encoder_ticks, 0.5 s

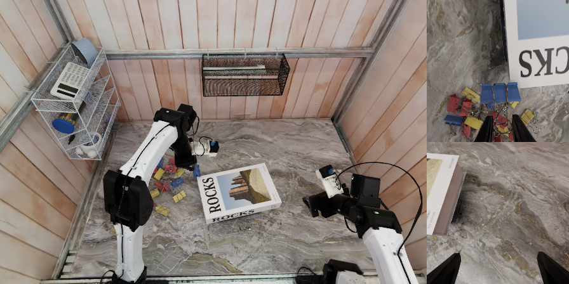R joints -12 47 38 -41 -21 -24, 248 -296 149, 65 23 -72, 33 -94 -1, 88. L joints -20 117 117 -85 10 63, 369 132 169, 1 -19 -98, -99 -11 1, 20. Camera -118 60 886, 64 -1 -77, -3 -100 -1
1906,2583,2475,1584,1807,1770,88,1815,3380,3377,1082,2166,2760,20

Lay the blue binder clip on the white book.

1906,2583,2475,1584,1807,1770,88,1726,3398,3414,1120,2205,2713,7
